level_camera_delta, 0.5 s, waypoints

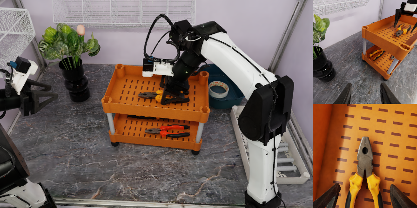R 28 543 573, -49 87 -1, -1 1 100, 75. L -314 503 531, 72 34 60, 64 -1 -77, 40. Camera 768, 0 72 69, 100 -1 0

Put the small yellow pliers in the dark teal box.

R498515499499499499460 L500499500501500500501
